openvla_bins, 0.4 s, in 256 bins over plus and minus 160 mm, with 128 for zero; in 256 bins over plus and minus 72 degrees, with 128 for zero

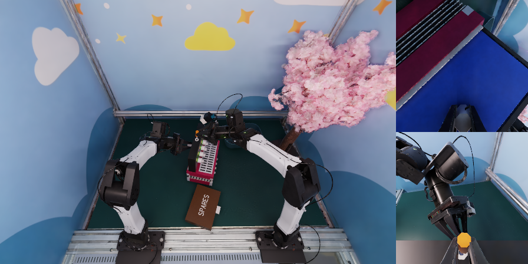R 4 6 813, -92 4 38, 23 -74 64, 14. L -42 68 893, 86 10 50, 17 -98 -9, 16. Camera 903, 1 -65 -76

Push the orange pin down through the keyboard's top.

126 131 130 129 129 126 0 128 128 128 128 128 128 0
